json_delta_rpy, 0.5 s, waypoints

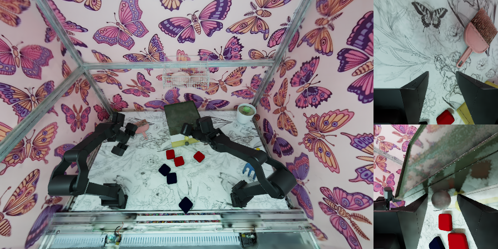R 329 -49 174, 60 63 -49, 14 -69 -71, 47. L 307 298 107, 32 -1 -95, 87 -38 30, 45. Camera -133 -50 799, 63 0 -77, -1 -100 -1

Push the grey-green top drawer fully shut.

{"right": {"position": {"x": -5.6, "y": -4.7, "z": 3.8}, "rotation": {"roll": 0.0, "pitch": -0.3, "yaw": 0.3}}, "left": {"position": {"x": 0.0, "y": 0.0, "z": -0.1}, "rotation": {"roll": 0.0, "pitch": 0.0, "yaw": 0.1}}}
